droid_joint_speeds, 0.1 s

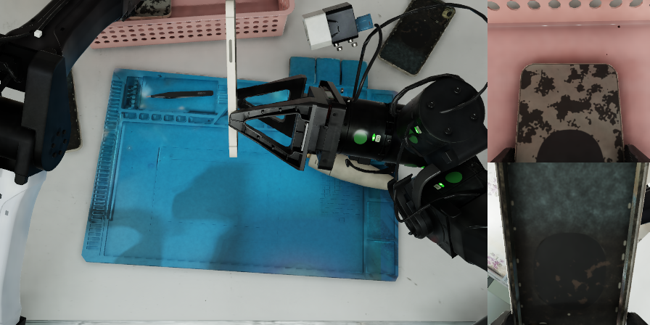R joints 30 74 37 46 -51 59, 236 -8 314, 13 99 10, 63 -1 -78, 70. L joints -18 149 122 -28 -13 -17, 608 147 17, 60 4 -80, 6 -100 -1, 70. Camera -5 -6 859, 32 0 -95, 0 -100 0

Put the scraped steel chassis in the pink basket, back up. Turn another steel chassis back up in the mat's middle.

[0.00, 0.00, 0.00, 0.00, 0.00, 0.00, 0.66, 0.00, 0.00, 0.02, -0.04, 0.01, 0.00, 0.04]
